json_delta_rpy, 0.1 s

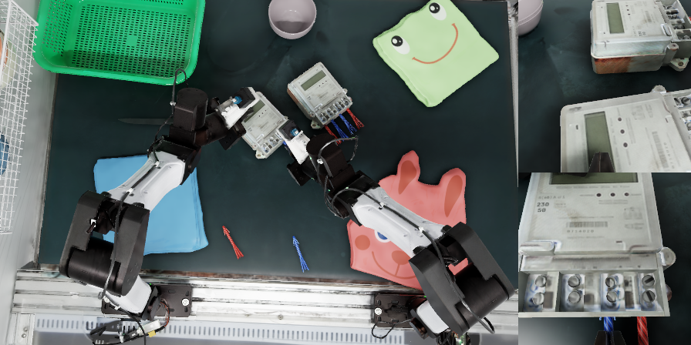R 360 -5 31, 50 50 -71, 71 -71 -1, 5. L 429 98 64, 48 -67 -57, -82 -58 -2, 0. Camera 175 59 940, 13 1 -99, 4 -100 0

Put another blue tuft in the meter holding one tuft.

{"right": {"position": {"x": 2.1, "y": 1.7, "z": 0.0}, "grip": 0.00}}
